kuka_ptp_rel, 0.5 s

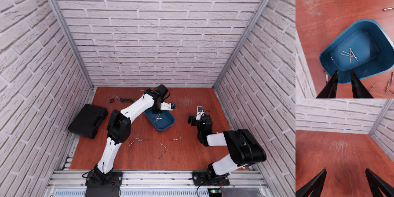R joints 6 90 20 50 10 -2, 386 -297 91, 93 -9 -36, -6 -99 10, 89. L joints -39 127 118 -61 -1 57, 398 -20 128, 26 -21 -94, -96 7 -28, 28. Camera -115 71 882, 64 -1 -77, -1 -100 1

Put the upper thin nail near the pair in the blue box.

R: GRIP(89.0)
L: PTP_REL {A1 6.84, A2 -19.56, A3 -32.32, A4 6.07, A5 0.45, A6 15.75}
L: GRIP(28.4)
